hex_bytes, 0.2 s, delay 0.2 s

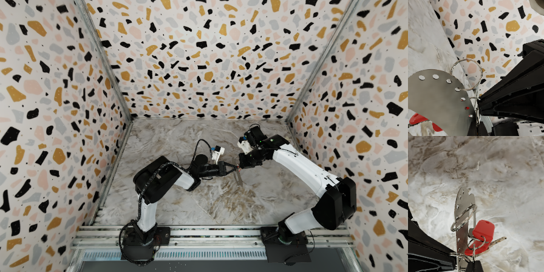R 198 708 416, -30 94 17, 93 25 26, 1. L 166 721 410, 98 6 17, 12 -91 -39, 2. Camera 874, 2 76 64, 100 -3 0

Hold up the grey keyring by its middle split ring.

8068097FC800800800FFF801806804800800800FFF
